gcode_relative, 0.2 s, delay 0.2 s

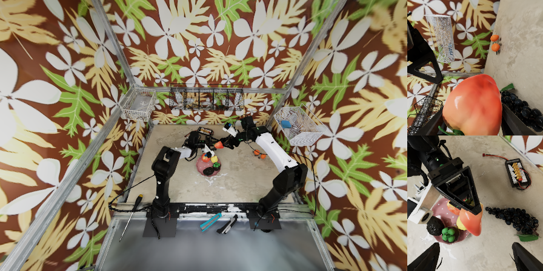R 372 -96 237, 29 61 -74, 85 -52 -10, 89. L 396 -37 170, 11 -99 -12, -13 10 -99, 58. Camera -114 60 885, 63 0 -77, 0 -100 0

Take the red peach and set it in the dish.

T1 G91 G1 X5.3 Y19.8 Z-17.4 A0.0 B-0.2 C0.0 S89.6
T2 G91 G1 X0.0 Y0.0 Z0.0 A0.0 B0.0 C0.0 S16.6
